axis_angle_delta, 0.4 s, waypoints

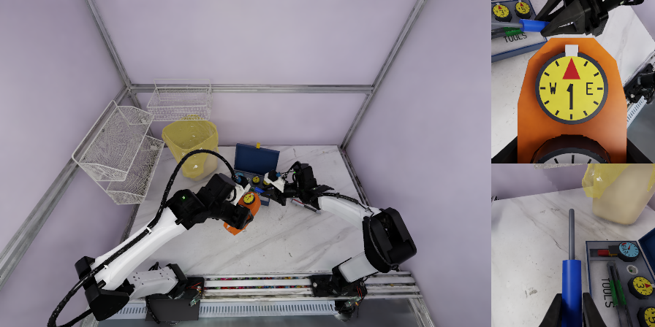R 318 -34 170, 22 87 -44, 97 -25 -2, 16. L 180 59 261, 25 -56 -79, -63 -71 31, 68. Camera -128 64 901, 64 -2 -77, -2 -100 2

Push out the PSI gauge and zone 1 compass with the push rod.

right position: 4.6 -0.4 -7.0; rotation: -0.97 0.23 -0.03 23.4; gripper: 0.0
left position: 2.5 -2.2 -6.1; rotation: 0.18 0.03 0.98 29.4; gripper: 2.7
